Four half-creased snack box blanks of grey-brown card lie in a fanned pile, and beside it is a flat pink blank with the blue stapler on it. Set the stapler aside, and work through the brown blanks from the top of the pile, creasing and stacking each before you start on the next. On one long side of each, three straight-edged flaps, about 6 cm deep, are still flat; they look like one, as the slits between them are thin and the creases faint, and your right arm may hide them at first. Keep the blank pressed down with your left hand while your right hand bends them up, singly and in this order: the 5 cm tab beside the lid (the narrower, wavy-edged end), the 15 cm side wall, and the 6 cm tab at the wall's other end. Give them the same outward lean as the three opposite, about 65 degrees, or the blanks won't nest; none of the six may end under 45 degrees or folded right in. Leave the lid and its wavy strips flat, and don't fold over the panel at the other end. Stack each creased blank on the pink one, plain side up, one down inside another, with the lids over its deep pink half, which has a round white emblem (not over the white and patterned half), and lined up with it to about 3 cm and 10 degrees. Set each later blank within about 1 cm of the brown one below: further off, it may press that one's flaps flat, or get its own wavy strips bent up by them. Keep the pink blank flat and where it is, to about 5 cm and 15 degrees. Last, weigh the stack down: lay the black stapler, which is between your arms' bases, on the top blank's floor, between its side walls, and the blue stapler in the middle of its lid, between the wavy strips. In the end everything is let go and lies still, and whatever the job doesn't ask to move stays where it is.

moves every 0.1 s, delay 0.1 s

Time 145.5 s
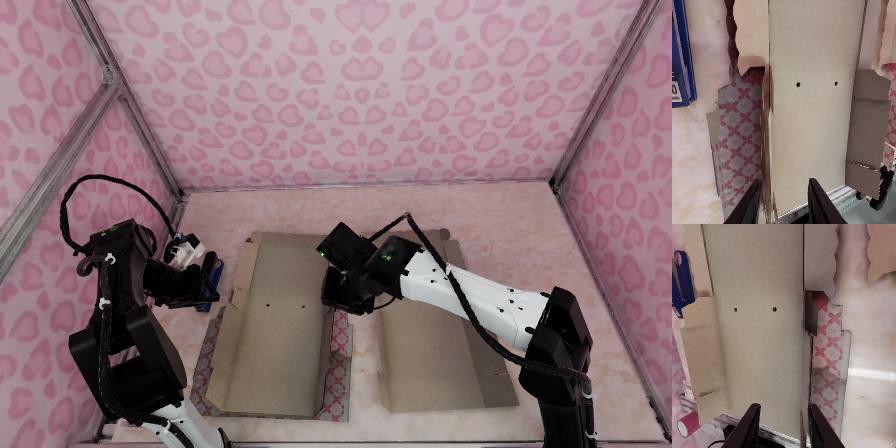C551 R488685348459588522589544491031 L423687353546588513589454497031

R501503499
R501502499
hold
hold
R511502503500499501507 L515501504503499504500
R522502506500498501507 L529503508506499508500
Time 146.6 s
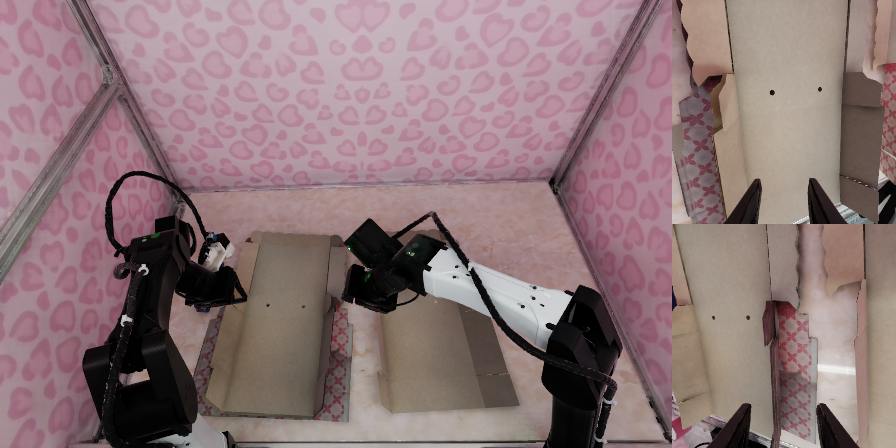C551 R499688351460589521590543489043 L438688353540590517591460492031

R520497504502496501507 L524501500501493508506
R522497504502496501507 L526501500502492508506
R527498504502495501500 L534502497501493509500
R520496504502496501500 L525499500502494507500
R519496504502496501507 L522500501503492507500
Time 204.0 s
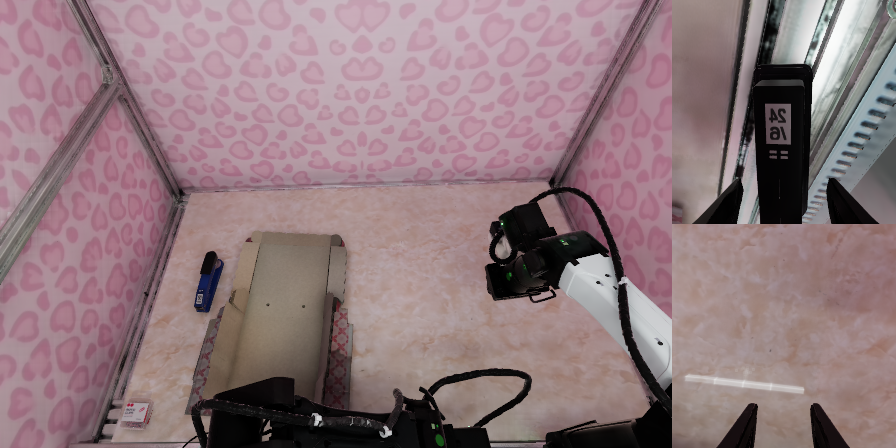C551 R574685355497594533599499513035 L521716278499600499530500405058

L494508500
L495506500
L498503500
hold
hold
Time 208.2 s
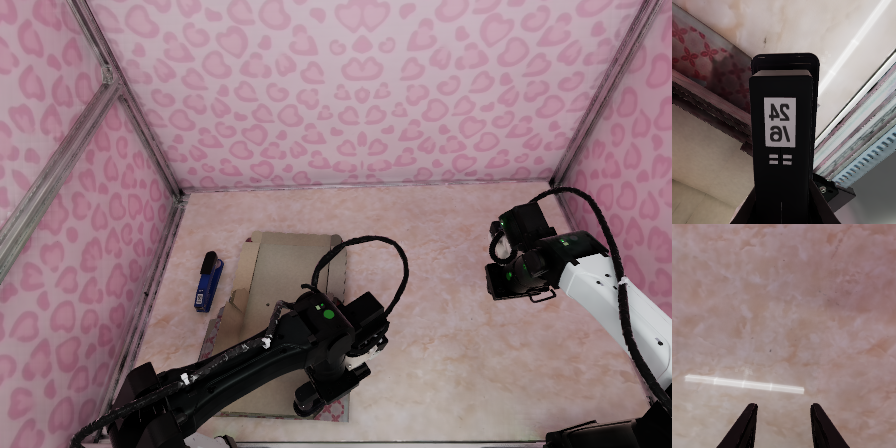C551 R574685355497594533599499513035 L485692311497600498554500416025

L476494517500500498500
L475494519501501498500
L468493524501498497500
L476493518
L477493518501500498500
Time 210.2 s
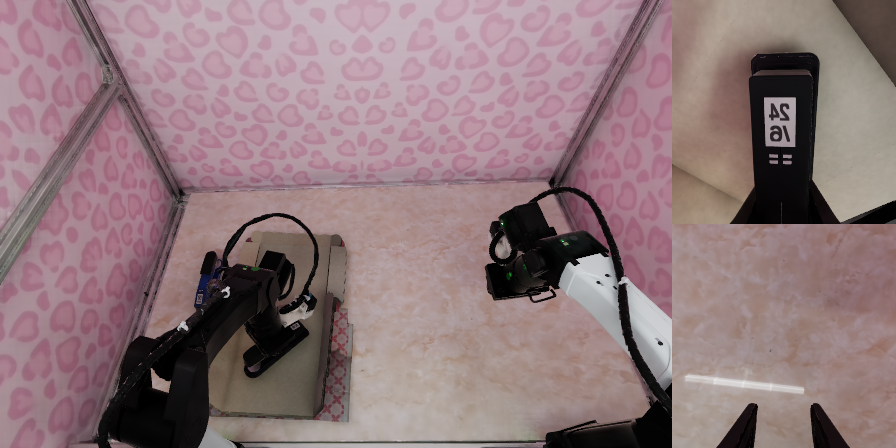C551 R574685355497594533599499513035 L455709334498600495566498424025

L503506505502500498500
L503505505502500498500
L503505504
L503507503
L502506502
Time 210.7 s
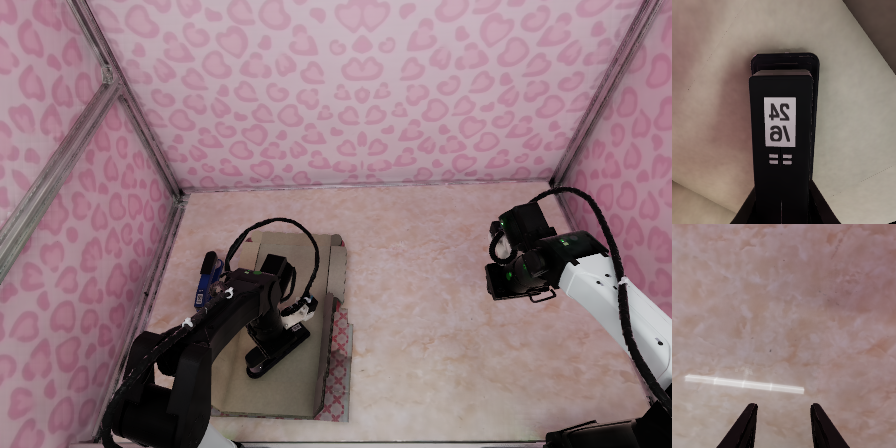C551 R574685355497594533599499513035 L455712335498600496566499424025

L502505502
L502503502
L502503502
L503502502
L503502502
L502502502
L502502502
L502502502
L502502502
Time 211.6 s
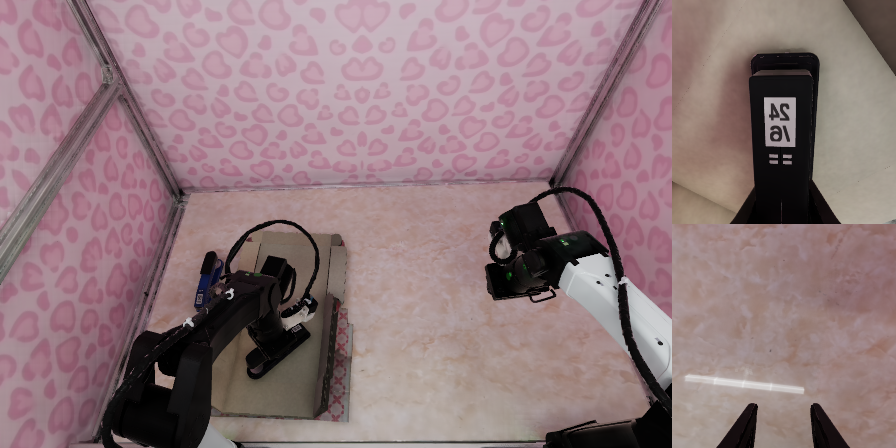C551 R574685355497594533599499513035 L455713335498600497565499424025

L502501502
L502501502
L502501502501500498525
L502501502501500498525
L501499501500499499515
L499497498
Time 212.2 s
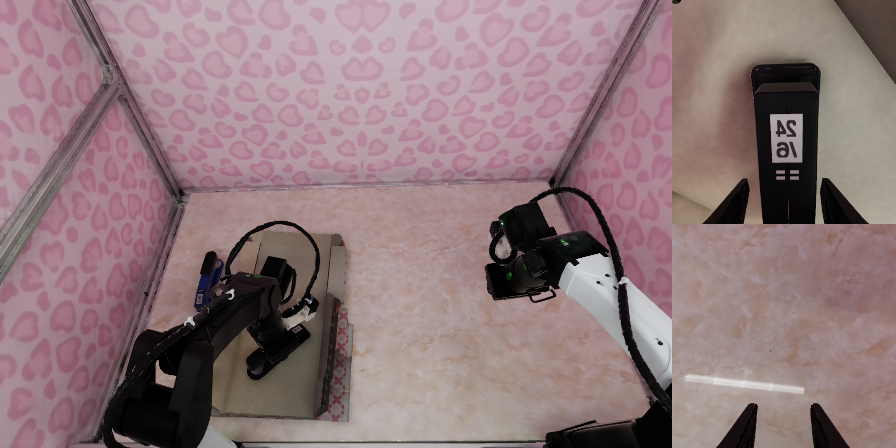C551 R574685355497594533599499513035 L456714336500600498565499424049

L499497497
L498497497
L498497497499499501512
L499497498499499501512
L499497500500500501507
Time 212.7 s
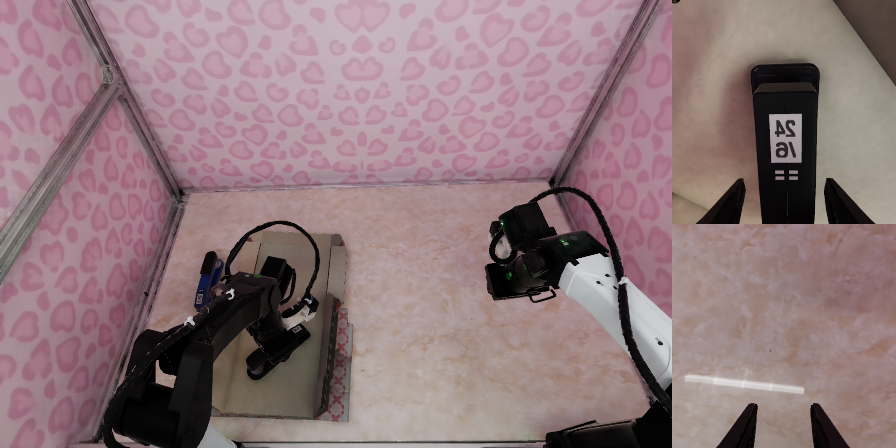C551 R574685355497594533599499513035 L456714336500600498565498424054

L500497501
L500497503
L500497503
L500485503501500500508
L500474502501500500508
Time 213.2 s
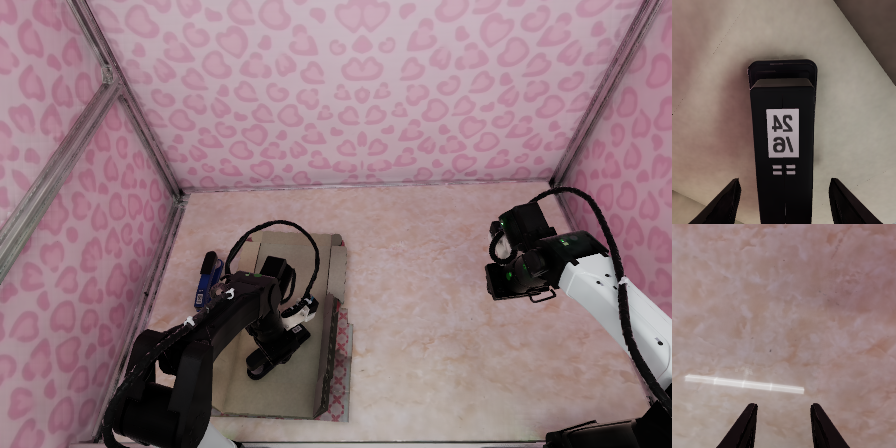C551 R574685355497594533599499513035 L456714336500600497565498424063

L500454501501500500509
L499440498501500500506
L488450504500495500500
L476468509499490500500
L467486513497486500500
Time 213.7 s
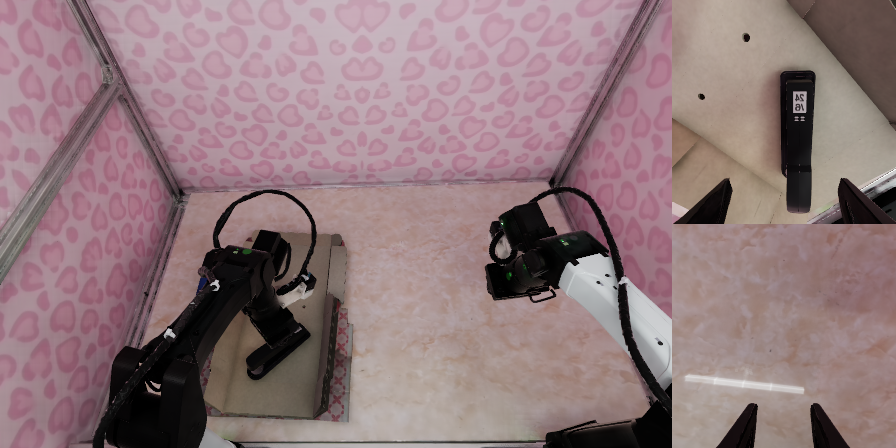C551 R574685355497594533599499513035 L455695341501600502567501426074

L466496519497485500500
L469499524499486499500
L470501527501486498500
L470502529502486498500
L471503531502486497500
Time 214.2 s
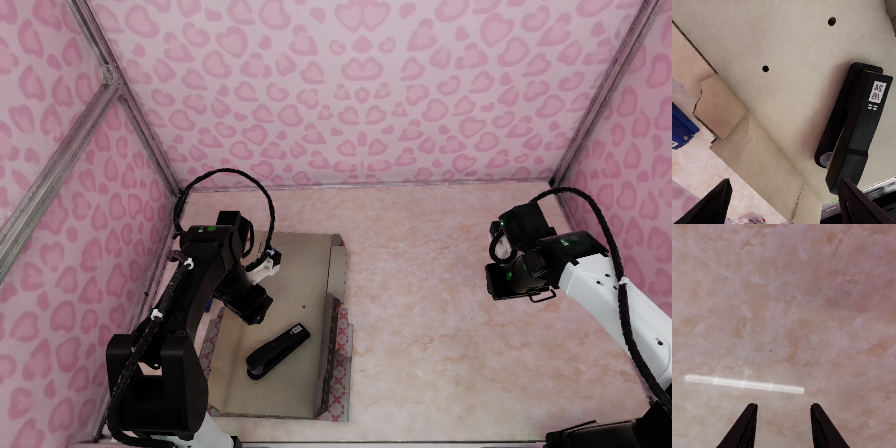C551 R574685355497594533599499513035 L442693349500600501580501441074

L472505532502486497500
L472506533503485497500
L472505533504485497500
L471505534504485497500
L471505536505484497500
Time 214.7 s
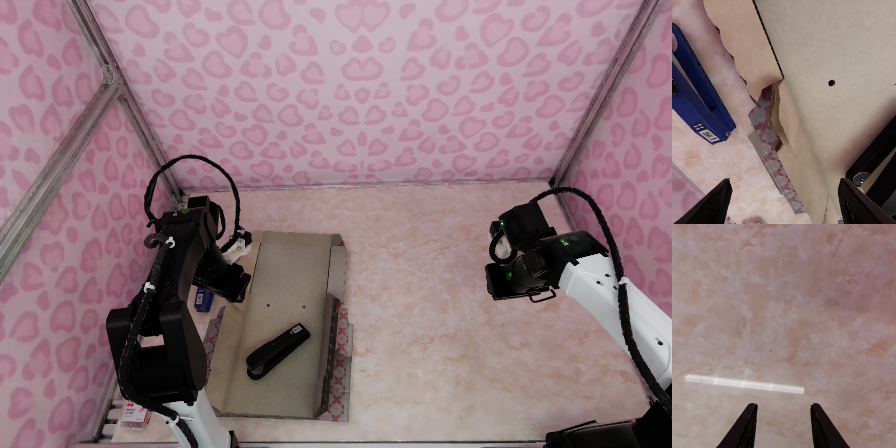C551 R574685355497594533599499513035 L427694361501600503592500460074

L470505536505484497500
L473506533504485497500
L481504524503489498500
L485504519502491498500
L488504516502492498500
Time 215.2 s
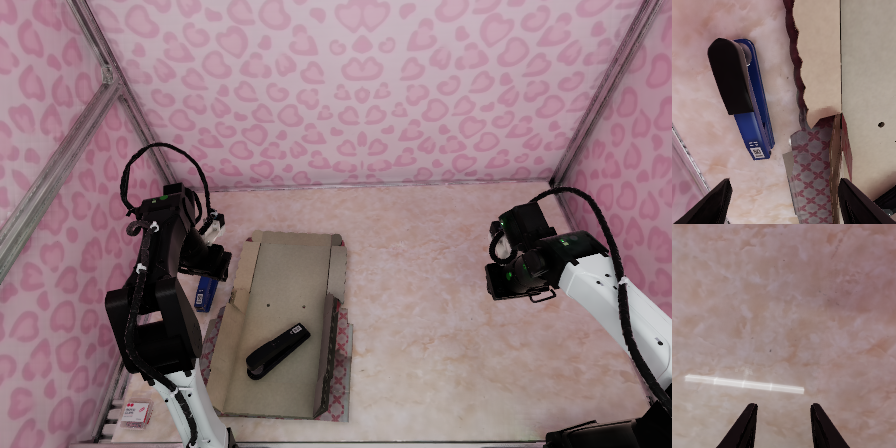C551 R574685355497594533599499513035 L416695373501600508598501478074

L487504517502492498500
L488506514501493497500
L490505511501494497500
L493505509501495498500
L494504508501496498500
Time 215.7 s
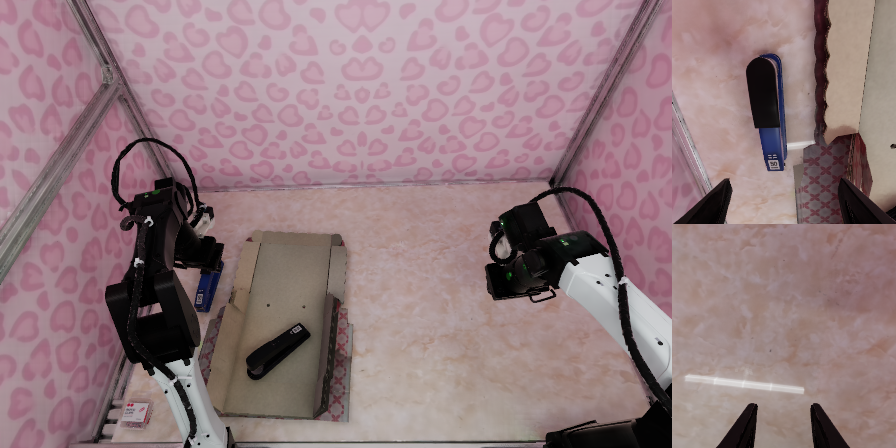C551 R574685355497594533599499513035 L410695378501599510599500487074

L495504509501496498500
L494505509501496498500
L494506508500497498500
L496505506500498498500
L498505504
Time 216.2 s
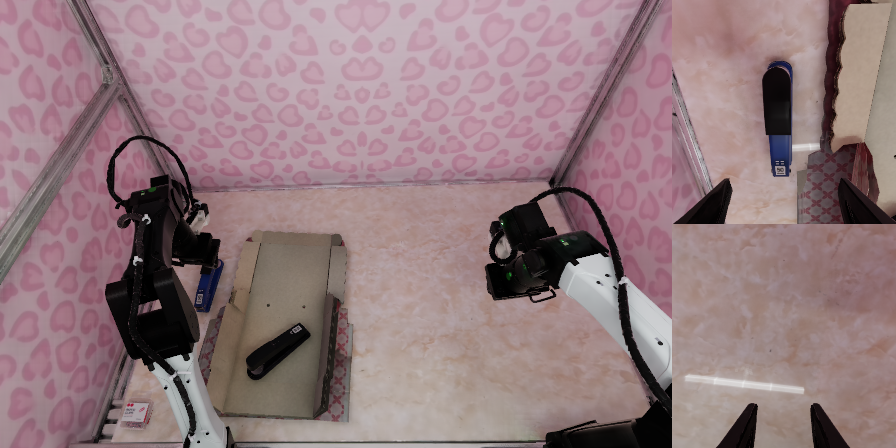C551 R574685355497594533599499513035 L408695381501599511600500491074

L500504502
L500504502
L500504502
L500504503
L500504503
L499503503
L499501502
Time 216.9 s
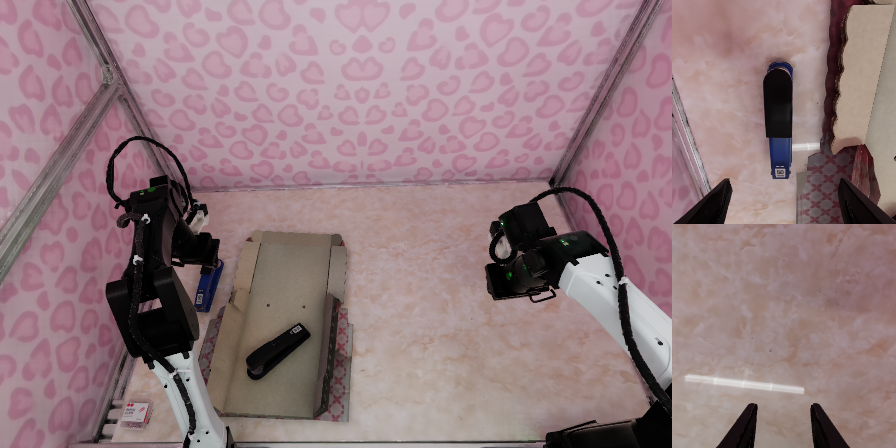C551 R574685355497594533599499513035 L408696381502599510600499492074

L499499502
L499499502
L500499502
L500499502
hold
hold
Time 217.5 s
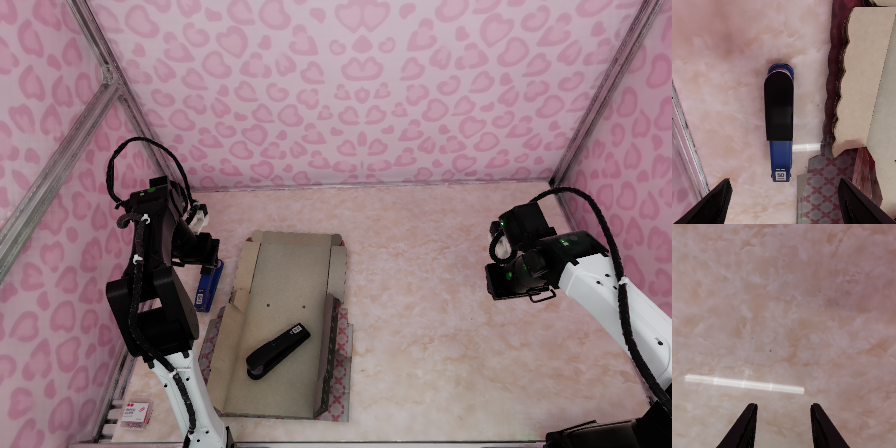C551 R574685355497594533599499513035 L408697382503599511600498492074

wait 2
L499514500
L497528501
L497531499
L497531499499501500494
L496528502501502501494
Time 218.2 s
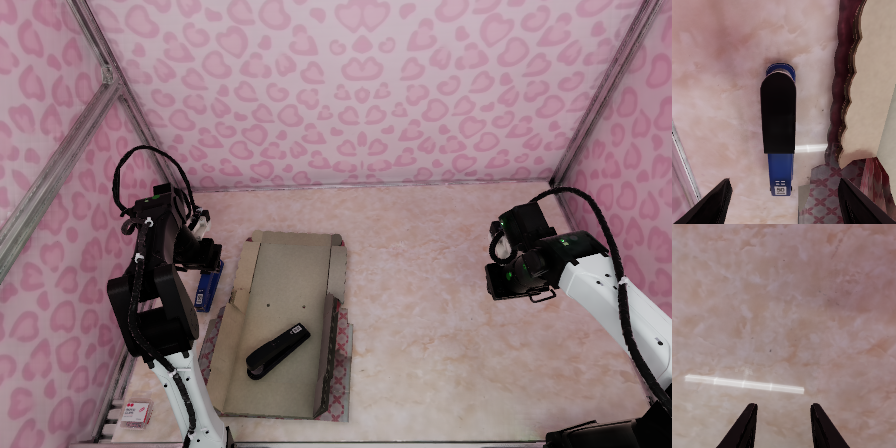C551 R574685355497594533599499513035 L407703382503599511600498492073

L497530501500502500494
L497528499
L498524499499502500488
L499522497499502500489
L500521496498502500494
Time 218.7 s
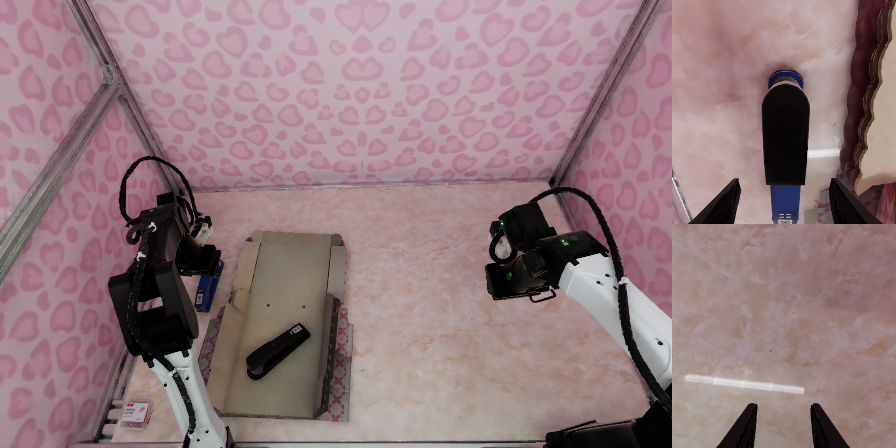C551 R574685355497594533599499513035 L406710383502599513600499492059

L500520496
L500519496
L501520495497502500500
L501520493497502499500
L501517494497502499500
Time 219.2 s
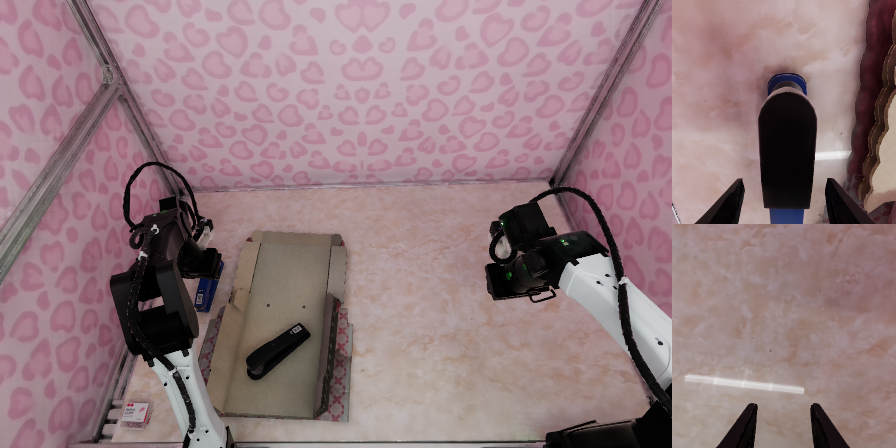C551 R574685355497594533599499513035 L406713384502599514600499492056

L501514493497502499500
L501512494497502500500
L501512493497502500500
L501512492497502499500
L501511492496501499500
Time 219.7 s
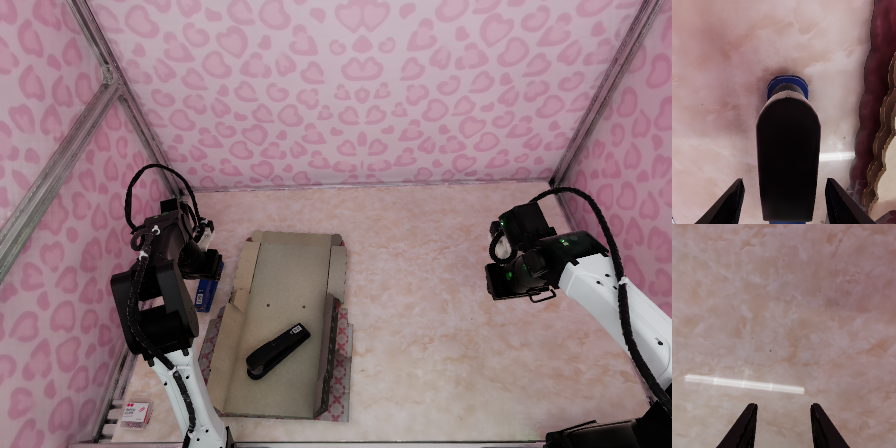C551 R574685355497594533599499513035 L406715384502599514600499492056

L501508494497501499500
L501505496
L501503497
L500501498
hold
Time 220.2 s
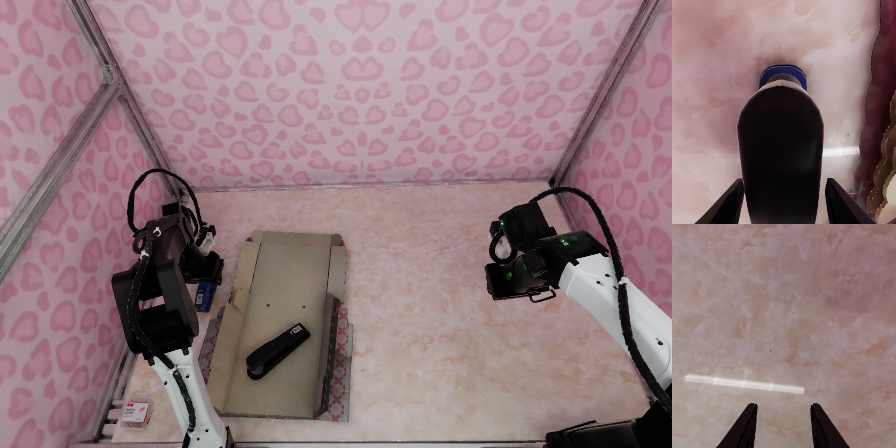C551 R574685355497594533599499513035 L407717382503599512600499491056

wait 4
L501500499500500500494
L501500499500500500494
L501500499500500500488
L500500499500500500488
L500500500500500500488
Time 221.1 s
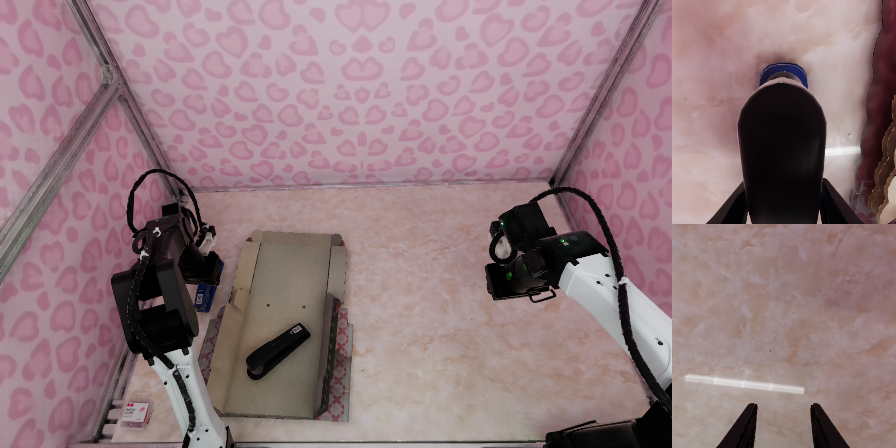C551 R574685355497594533599499513035 L406718382503599511600498491046

L500499500500500500488
L500499500500500500488
L500499500500500500488
L500499500500500500488
L500499500500500500488
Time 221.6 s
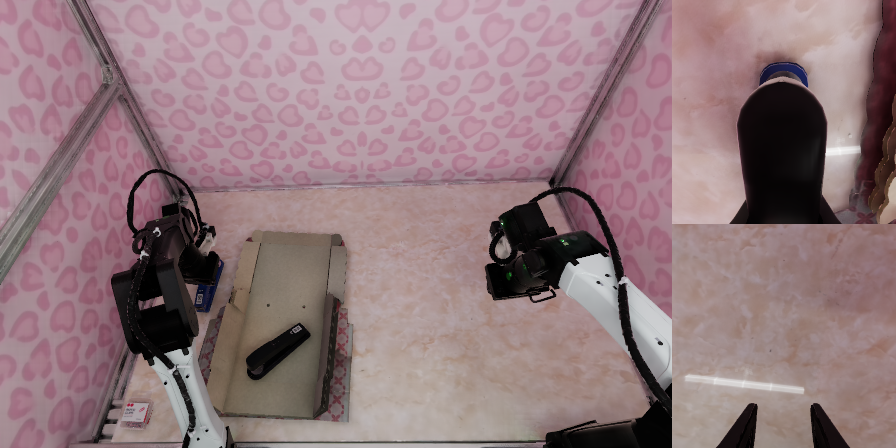C551 R574685355497594533599499513035 L406718382503599511600498491025

L500499500500500500494
L500499500500500500494
L500484500500501500494
L500469500500502500504
L501447502500505501500
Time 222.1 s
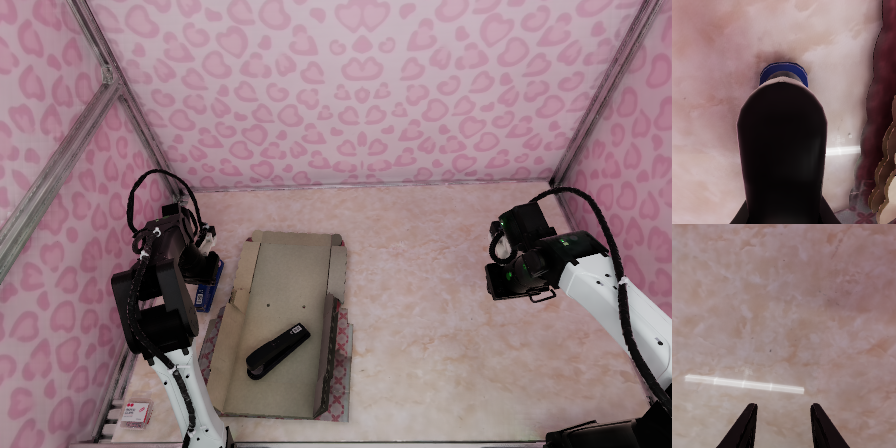C551 R574685355497594533599499513035 L407717381503599510600498491025

L501430507503508501500
L511438518505512502500
L524457521505515501500
L532478521503516500500
L542491521501518500500
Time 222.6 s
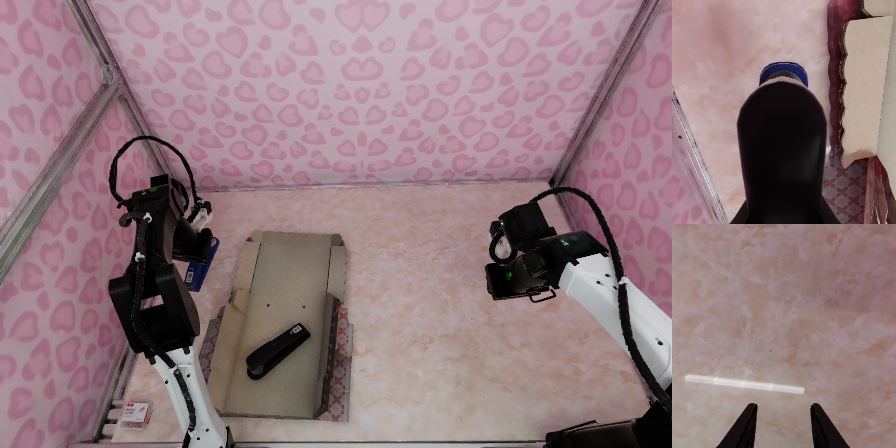C551 R574685355497594533599499513035 L407698386502599514599500483025

L543493521502518500500
L540490522505517501500
L541486517506516501500
L543486513506516500500
L544486511505516500500
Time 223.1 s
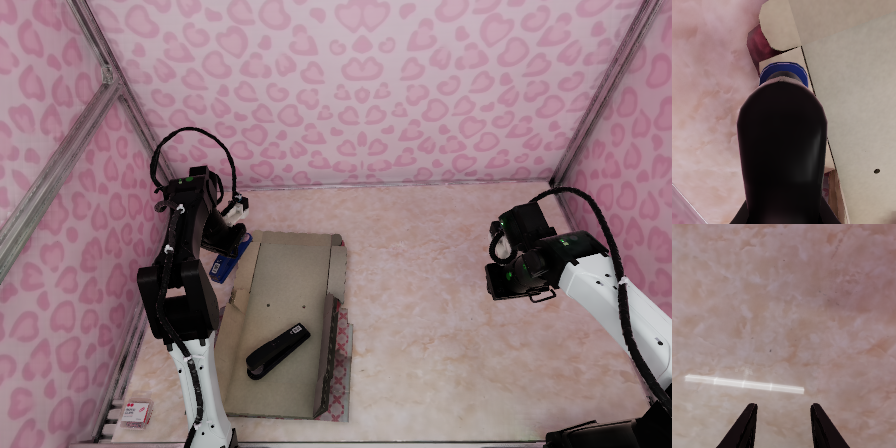C551 R574685355497594533599499513035 L425700391506599510591499459025

L546486507504517500500
L546486504503516500500
L545487502503516500500
L545489501503516499500
L546490500503516499500
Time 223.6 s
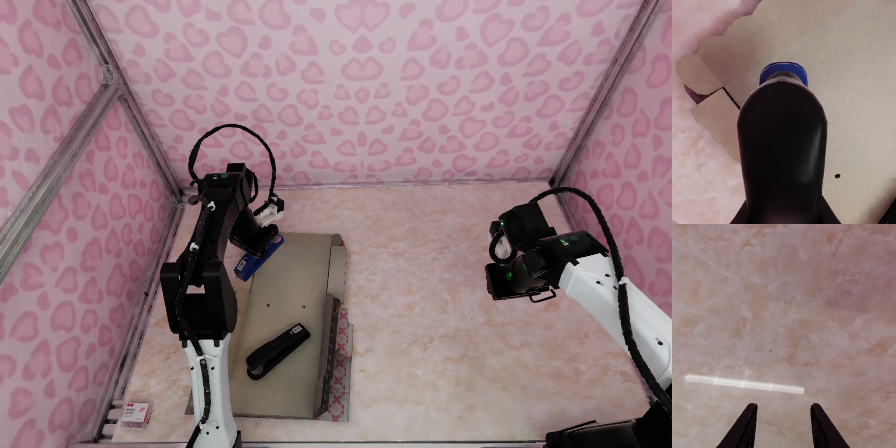C551 R574685355497594533599499513035 L442699391508599507582498443025

L544491500502515499500
L535504501503513499500
L525515503503510499500
L515520504503508499500
L508516508505505499500
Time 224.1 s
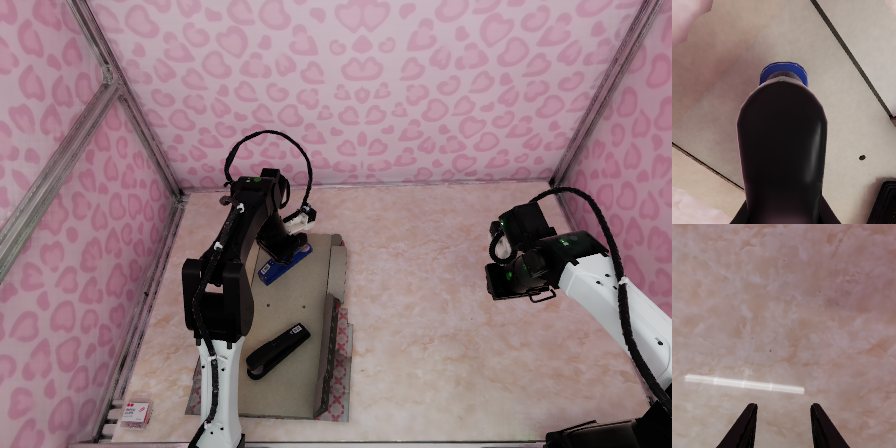C551 R574685355497594533599499513035 L458704387509600501569495428025

L506511512507504499500
L505509512507503498500
L504506511507502498500
L504503511507502498500
L505501511507502499500
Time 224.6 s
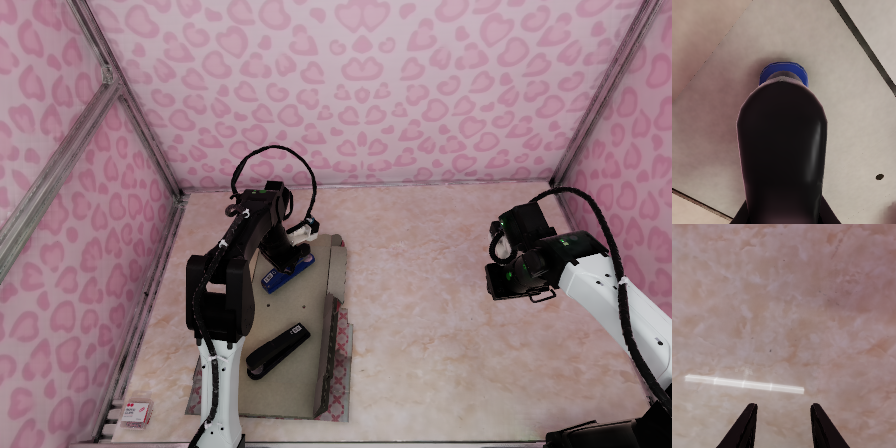C551 R574685355497594533599499513035 L458712387509600501567494426025

L505498510506502499500
L505500510506502499500
L504502511506502499500
L504505511506501499500
L504505510506501499500
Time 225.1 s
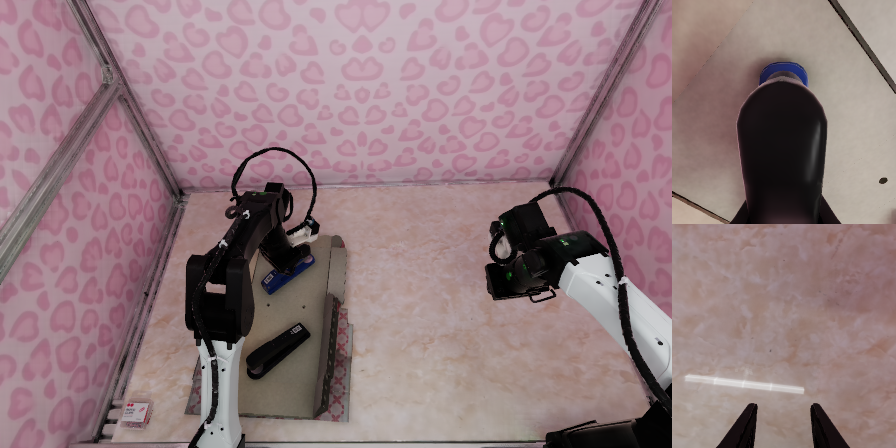C551 R574685355497594533599499513035 L458713387509600501567495426025

L505505511506501499500
L505505511505501499500
L504505511505501499500
L504504511505501499500
L504504511505501499500
L504505511505501499500
L504504511505501499500
L504505511505501499500
L503503506502501499500
L500501501500500500500
L501501501500500500531
